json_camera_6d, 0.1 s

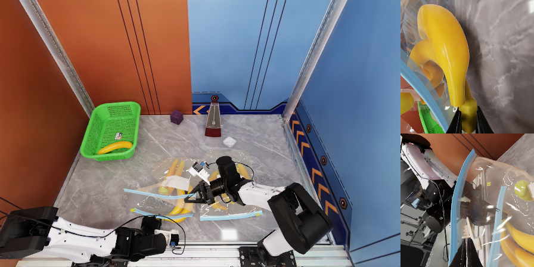R -45 240 735, -93 35 -12, -12 1 99, 3. L -169 346 818, 24 -17 96, -23 95 23, 16. Camera 880, 0 -65 -76
{"right": {"position": [-0.045, 0.240, 0.735], "rotation": [-0.350, -0.936, -0.028, -0.120, 0.015, 0.993], "gripper": 0.003}, "left": {"position": [-0.169, 0.346, 0.818], "rotation": [0.943, 0.275, -0.188, -0.231, 0.946, 0.225], "gripper": 0.016}}

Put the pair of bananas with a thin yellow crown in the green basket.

{"right": {"position": [-0.045, 0.240, 0.735], "rotation": [-0.351, -0.936, -0.029, -0.121, 0.015, 0.993], "gripper": 0.000}, "left": {"position": [-0.178, 0.368, 0.791], "rotation": [0.947, 0.246, -0.204, -0.203, 0.956, 0.210], "gripper": 0.000}}
